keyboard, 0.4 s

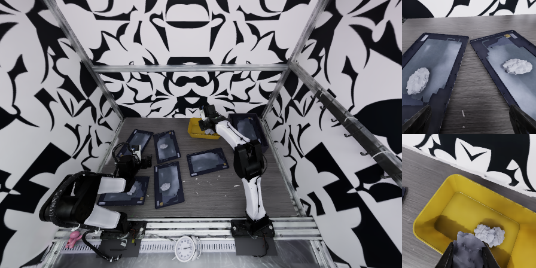R 22 664 611, -26 73 64, 91 -4 41, 32. L -354 749 419, 2 47 88, 100 2 -3, 94. Camera 801, 0 78 62, 100 -1 0

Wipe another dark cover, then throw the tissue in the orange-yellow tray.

R> a9 f13 w21 i2 e1 j1 z19
